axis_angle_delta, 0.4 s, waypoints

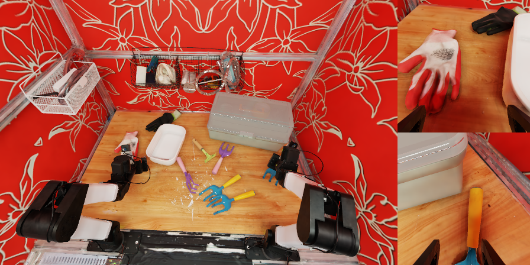R 358 -402 63, 71 -26 -66, -45 -89 -13, 46. L 346 307 54, 86 12 -49, 15 -99 2, 93. Camera -98 -34 794, 65 3 -76, 4 -100 -1

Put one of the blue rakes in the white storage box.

right position: 0.6 -1.7 -0.3; rotation: 0.76 0.33 -0.56 8.7
